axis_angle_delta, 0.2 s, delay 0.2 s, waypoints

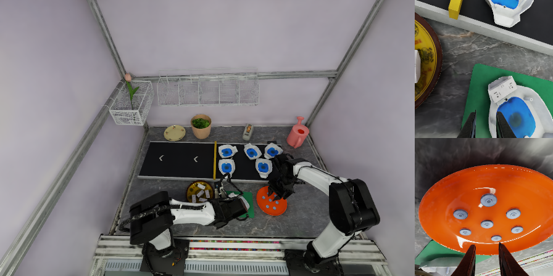R 249 -181 47, -19 23 -96, -77 -64 0, 25. L 207 53 59, 64 -9 -76, 17 -95 26, 21. Camera -100 89 894, 64 8 -76, 9 -100 -3

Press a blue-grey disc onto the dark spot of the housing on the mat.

right position: 0.0 0.2 -2.2; rotation: 0.76 -0.52 0.40 0.1; gripper: 2.5
left position: 0.1 -1.2 -1.8; rotation: -0.75 0.59 -0.29 0.3; gripper: 2.2
